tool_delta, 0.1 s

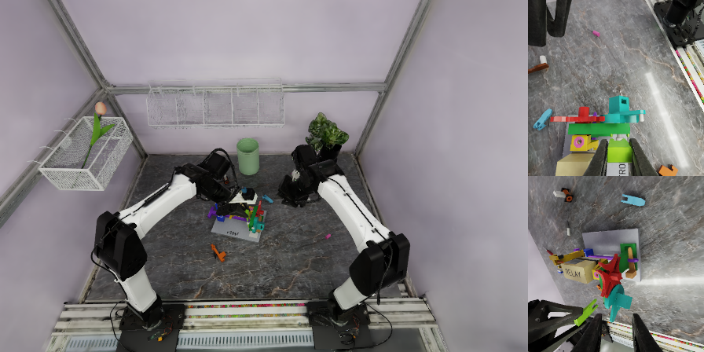R 60 656 435, -48 85 21, 79 52 -31, 30. L -63 683 396, 68 72 -14, -24 3 -97, 18. Camera 878, 0 77 63, 100 0 0

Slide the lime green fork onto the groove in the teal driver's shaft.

R510524491500520469501 L499503504497501498482
